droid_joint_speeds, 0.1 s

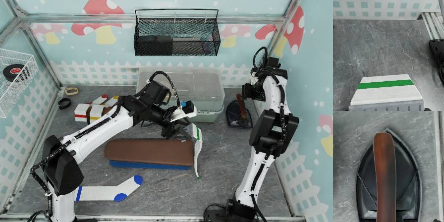R joints -22 126 122 -64 -6 -13, 484 -479 165, 38 -6 -92, -15 -99 0, 65. L joints -47 113 107 -42 45 33, 261 -143 257, -19 -83 -53, -98 17 9, 58. Camera -114 -30 871, 61 -6 -79, -7 -100 2

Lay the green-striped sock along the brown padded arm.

[0.00, 0.00, 0.00, 0.00, 0.00, 0.00, 0.31, 0.17, -0.10, -0.20, -0.38, -0.13, 0.40, 0.82]
